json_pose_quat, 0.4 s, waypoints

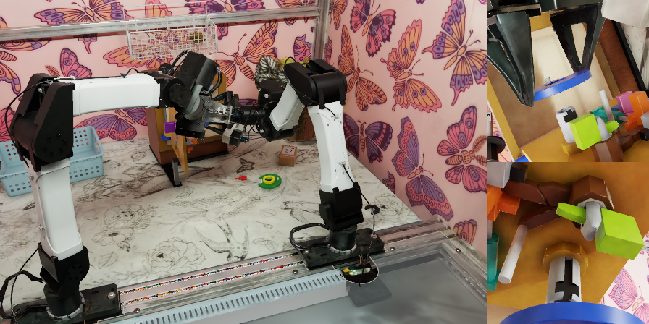R 410 -87 213, 19 98 7, -28 -1 96, 71. L 307 -43 266, 80 -27 -53, -44 33 -84, 82. Camera -685 148 715, 82 -26 -51, -30 -95 0
{"right": {"position": [0.410, -0.087, 0.213], "rotation": [0.167, -0.030, 0.683, 0.711], "gripper": 0.071}, "left": {"position": [0.307, -0.043, 0.266], "rotation": [0.316, -0.447, 0.751, -0.368], "gripper": 0.082}}

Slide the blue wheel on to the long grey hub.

{"right": {"position": [0.419, -0.075, 0.208], "rotation": [0.179, -0.012, 0.682, 0.709], "gripper": 0.031}}
